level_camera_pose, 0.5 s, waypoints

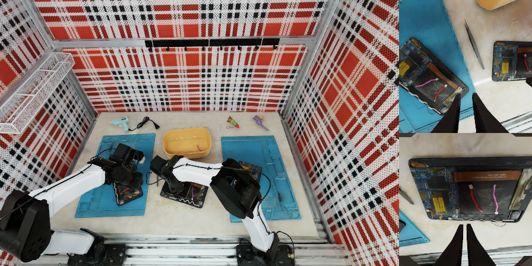R -109 831 356, -5 100 3, 95 6 -30, 5. L -277 793 398, 16 95 26, 95 -8 -31, 20. Camera 873, -1 76 65, 100 2 0
R473708339495600503595506470005 L431698350516595526595492469020

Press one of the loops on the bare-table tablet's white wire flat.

R473716340501600499595498470004 L431698350516595526595492469021
